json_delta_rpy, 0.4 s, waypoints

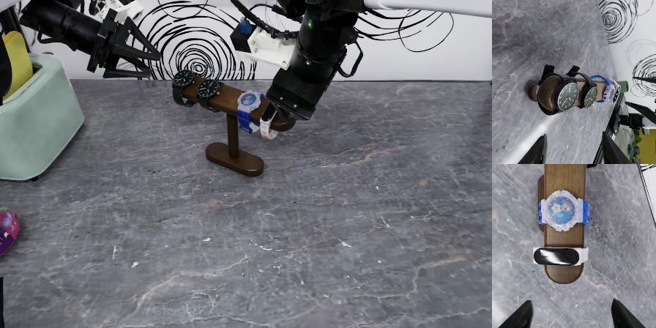R 358 -66 198, 47 13 -87, 80 -46 37, 70. L 464 188 200, 7 -85 -51, -35 -50 79, 50. Camera -198 -20 541, 76 5 -65, 5 -100 -2

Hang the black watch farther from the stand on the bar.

{"right": {"position": {"x": -8.3, "y": -1.7, "z": 4.7}, "rotation": {"roll": 0.3, "pitch": 0.9, "yaw": -0.8}}, "left": {"position": {"x": -0.7, "y": -1.6, "z": 5.6}, "rotation": {"roll": -0.7, "pitch": 0.0, "yaw": 0.2}}}
